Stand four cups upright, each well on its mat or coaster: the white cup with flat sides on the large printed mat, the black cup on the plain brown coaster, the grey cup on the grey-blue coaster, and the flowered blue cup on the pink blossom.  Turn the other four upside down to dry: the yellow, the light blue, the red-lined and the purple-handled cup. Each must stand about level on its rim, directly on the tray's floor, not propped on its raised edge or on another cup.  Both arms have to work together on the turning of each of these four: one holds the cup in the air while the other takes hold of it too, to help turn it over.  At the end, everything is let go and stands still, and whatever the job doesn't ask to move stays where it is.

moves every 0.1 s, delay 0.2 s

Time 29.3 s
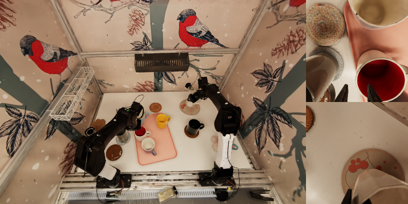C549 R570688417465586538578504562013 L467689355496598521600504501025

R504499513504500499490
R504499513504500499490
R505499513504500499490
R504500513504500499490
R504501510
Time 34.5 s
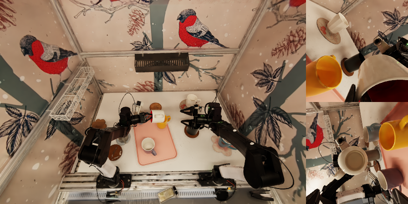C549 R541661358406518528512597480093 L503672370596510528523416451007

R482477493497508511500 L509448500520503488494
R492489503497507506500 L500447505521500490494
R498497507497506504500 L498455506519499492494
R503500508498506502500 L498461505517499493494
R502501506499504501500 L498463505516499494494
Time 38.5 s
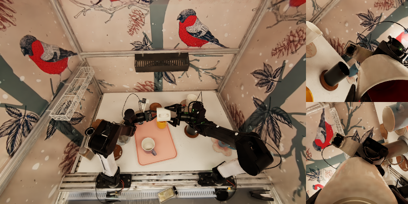C549 R516654361403507524499595468083 L512661368598491518504423436007

L500502502
L500502502500499500522
L500502502500499500522
L500502501500499500517
R502492502504500502490 L501507499497501501500
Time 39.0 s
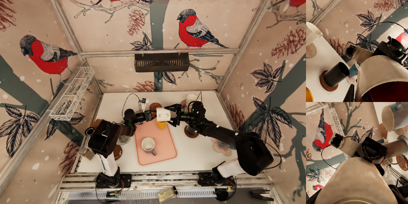C549 R516655361403509523500594465083 L512660369598490519504424435017

R503490502506500502490 L501509499496502502500
R503490502506500502490 L501509499496502502500
R502490501506500502490 L490509499496502502500
R501490500505500502490 L480509498496502502500
R501491500505500502490 L468509498496501505500
R501493500504500501490 L460509497496500507500
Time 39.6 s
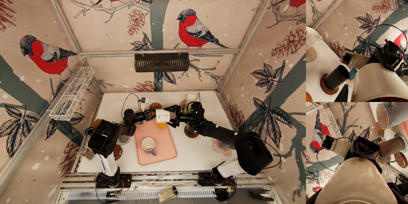C549 R515657360403510522501593463083 L511659369598489519505425434025

R501509487506494495490 L466509495497500514500
R501525474508488489490 L476513494498501521500
R504534468513484482490 L486520493496501528500
R507540466516481476490 L489525496494501532500
R508534468520477473490 L487534497492498538500
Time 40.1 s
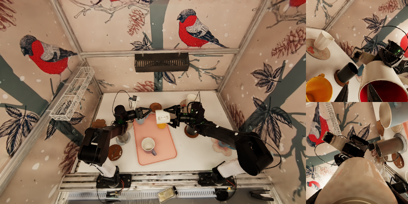C549 R515657358402511517506596473083 L497656371597500525518430431025

R508524470524473473490 L483540497491496543500
R508517470525469473490 L479540495492494550500
R509523468523468471490 L476539492493494556500
R511533466520468468490 L474539490493494560500
R512539463518468465490 L473543488492494560500
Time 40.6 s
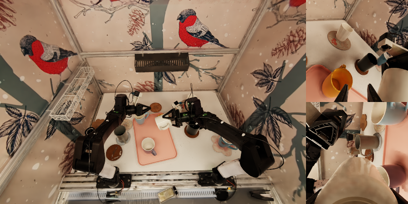C549 R516659352406535502534593514083 L494658376589534532546444431025

R514539464519468464490 L470552490490492559500
R517535466520469464490 L467556493489490559500
R519534468521469463490 L466550497491490554500
R521533470521470462490 L466539500493491548500
R518532476524471462490 L466531501495492536500
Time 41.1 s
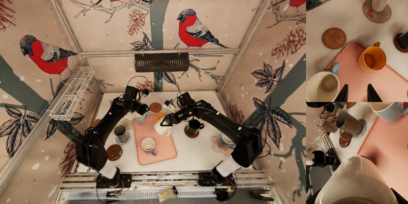C549 R515663347425565491548563561083 L490664377546579540575489435025

R516531481527472463490 L470527501495494526500
R510530482526475466490 L478521498494496516500
R504529483525478469490 L487517496494498510500
R504542478518483474490 L493514495494499506500
R506554474512487479490 L495512494494499504500
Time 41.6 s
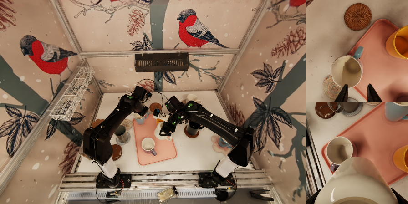C549 R512669340452588502533516593083 L482671380513590542578516440025

R515568477504493482490 L497512494494499503500
R524573481499497483490 L498512494494499502500
R526557488498500486490 L498511495495499502500
R525549489497501487490 L499507496496499501500
R527547488495501484490 L500503497
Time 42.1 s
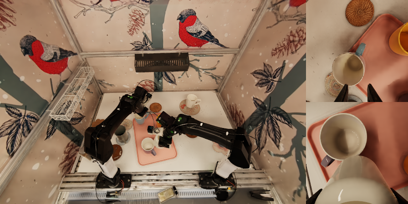C549 R510685332463593507517500598083 L481673379510591540578518440025

R530545487493502481490
R532544486493502480490
R533543485492502479490
R533543485492502479490
R534543485492502479490
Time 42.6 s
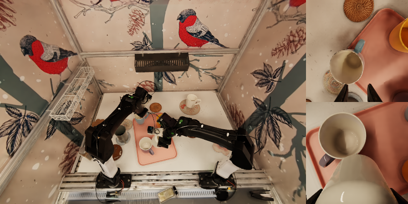C549 R508686333458590510517497599082 L480674378509592537578517440025

R534542485492502479490
R534542485492502479490
R534542485492502479490
R534541485492502479490
R529531484492501483490
